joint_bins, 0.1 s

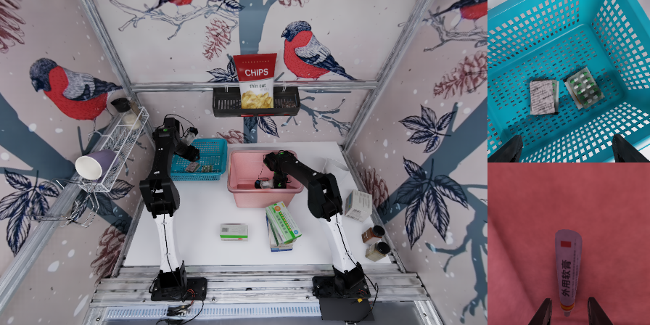R joints 27 139 118 -78 -1 -55, 383 -111 29, -15 -4 -99, 98 -17 -14, 29. L joints 7 135 140 -70 15 32, 543 317 168, 40 -22 -89, -48 -88 -1, 76. Camera -122 61 886, 65 0 -76, -1 -100 0

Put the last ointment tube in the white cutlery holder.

128 128 127 129 128 128 89 128 128 128 128 128 128 224
